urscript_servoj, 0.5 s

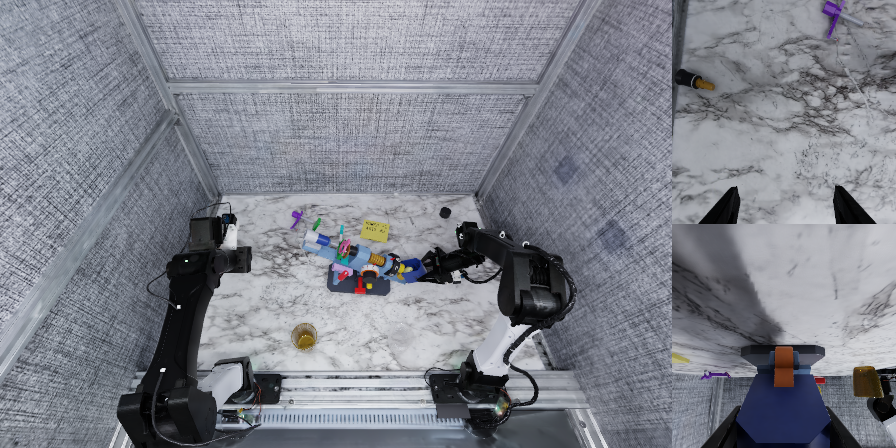R joints -7 106 66 -54 -46 87, 318 -219 75, 5 71 -70, -100 7 1, 48. L joints 7 63 62 -53 4 6, 288 327 217, 60 -1 -80, -1 -100 0, 60. Camera -132 55 878, 63 0 -78, 0 -100 0
servoj([-0.1190, 1.8419, 1.1510, -0.9372, -0.8078, 1.5107]) # right
rq_move(128) # right
servoj([0.1247, 1.1073, 1.0823, -0.9167, 0.0742, 0.0988]) # left
rq_move(93) # left

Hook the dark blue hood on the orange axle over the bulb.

servoj([0.0380, 1.7629, 1.2201, -0.9724, -0.4872, 1.7246]) # right
rq_move(164) # right
rq_move(91) # left
